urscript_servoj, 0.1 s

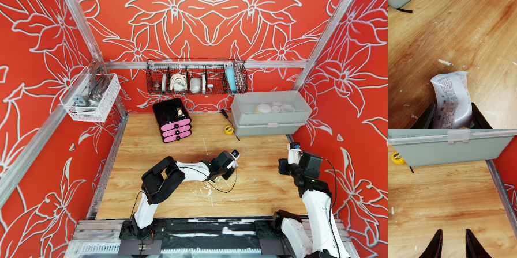R joints -18 45 35 -30 -9 -8, 265 -363 162, 76 -8 -64, -10 -99 1, 31. L joints -57 115 69 1 -3 -4, 291 -122 46, 43 -55 -71, -78 -62 1, 39. Camera -122 69 874, 64 0 -77, 0 -100 -1
servoj([-0.3076, 0.7906, 0.6103, -0.5270, -0.1605, -0.1447]) # right
rq_move(170) # right
servoj([-0.9909, 2.0106, 1.2068, 0.0169, -0.0604, -0.0674]) # left
rq_move(146) # left

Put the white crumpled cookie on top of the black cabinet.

rq_move(172) # right
servoj([-0.9906, 1.9826, 1.2237, -0.0156, -0.0604, -0.0670]) # left
rq_move(149) # left
